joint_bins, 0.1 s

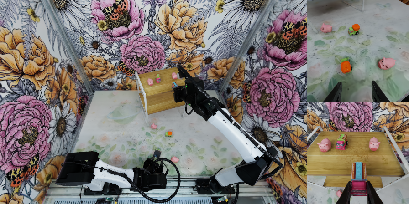R joints 33 86 93 -32 13 7, 399 -94 377, 86 28 -42, 31 -95 0, 26. L joints -91 84 32 -4 -50 -49, 123 8 85, 76 -38 -53, -44 -90 1, 43. Camera -126 42 893, 64 -1 -77, -1 -100 1

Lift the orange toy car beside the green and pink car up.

128 128 128 128 128 128 61 127 134 131 123 124 119 124
